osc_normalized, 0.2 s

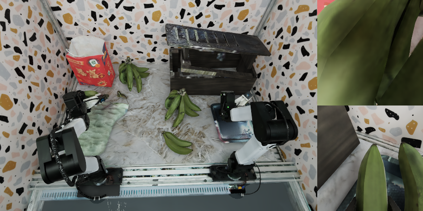R 338 -413 64, 52 -70 -50, -84 -54 -12, 35. L 364 423 145, 87 28 -40, -39 -11 -92, 60. Camera -179 46 851, 56 -2 -83, -3 -100 0

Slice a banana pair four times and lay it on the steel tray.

[0.000, 0.000, 0.000, 0.000, 0.000, 0.000, 0.40, 0.027, 0.001, -0.067, 0.019, -0.065, -0.003, -0.17]
